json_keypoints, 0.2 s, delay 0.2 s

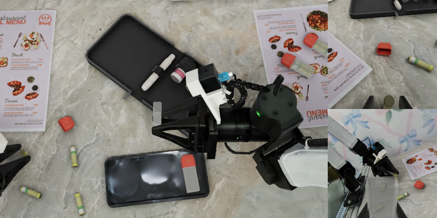R 235 -2 179, 0 100 -1, 90 -1 -44, 25. L 220 275 38, 59 -68 -44, -75 -66 1, 28. Camera 3 -4 850, 36 0 -93, 0 -100 0
{"right": {"points": [234.4, -122.2, 179.7, 214.4, -2.1, 188.6, 254.8, -2.3, 168.8]}, "left": {"points": [148.8, 356.0, 90.7, 201.6, 258.9, 38.3, 237.8, 290.6, 38.0]}}

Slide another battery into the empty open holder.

{"right": {"points": [234.4, -122.2, 179.7, 225.6, -2.2, 183.0, 243.6, -2.3, 174.1]}, "left": {"points": [151.2, 354.8, 89.8, 203.2, 257.5, 36.8, 239.8, 289.2, 36.6]}}
